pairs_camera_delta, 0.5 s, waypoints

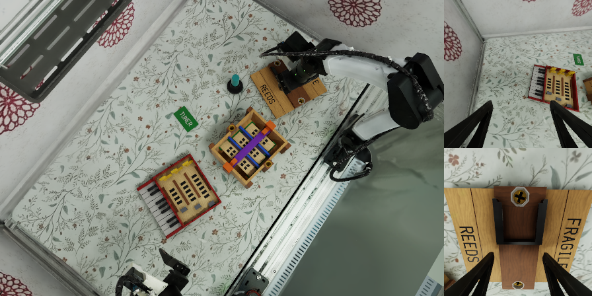R 234 -223 1003, -8 4 100, 87 -48 9, 74. L -173 290 716, -57 -38 73, 67 -73 15, 89. Camera 985, 0 -19 -98

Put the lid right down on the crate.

R: position x=-1 y=-1 z=+13 rotation rx=+0.3 ry=-0.3 rz=-0.1 grip=-1 | L: position x=+0 y=+0 z=+0 rotation rx=+0.0 ry=+0.1 rz=+0.0 grip=+1
